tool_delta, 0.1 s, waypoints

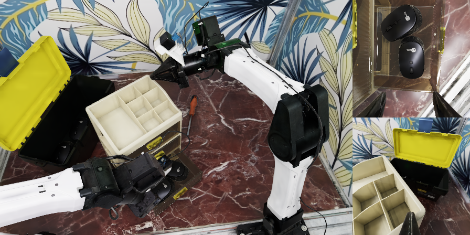R -60 477 509, -94 32 -9, -10 -2 99, 0. L -82 658 239, 22 93 30, 67 8 -74, 64. Camera 774, 0 80 60, 100 0 0

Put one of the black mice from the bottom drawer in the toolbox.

R488501502498494505500 L521515498489510501501
